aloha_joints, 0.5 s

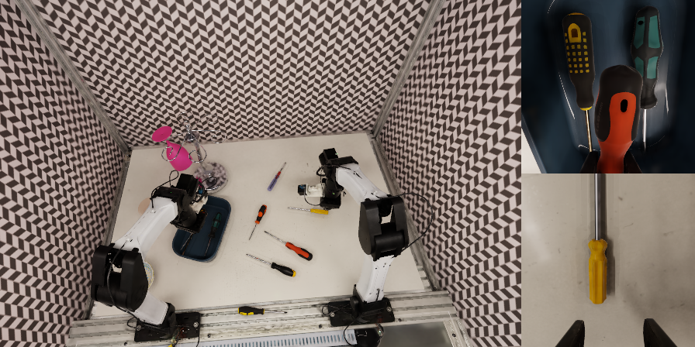R joints 7 111 84 -61 0 -72, 366 -261 68, 3 0 -100, 98 -20 3, 42. L joints -16 94 70 -62 1 7, 292 221 95, 6 -3 -100, -38 -92 1, 17. Camera -93 -8 993, 55 -1 -84, -7 -100 -3
[-0.274, 1.639, 1.215, -1.074, 0.017, 0.118, 0.19, 0.118, 1.937, 1.470, -1.071, -0.003, -1.249, 0.46]

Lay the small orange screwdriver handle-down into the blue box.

[-0.274, 1.639, 1.216, -1.074, 0.017, 0.118, 0.00, 0.104, 1.918, 1.444, -1.091, -0.002, -1.253, 0.46]
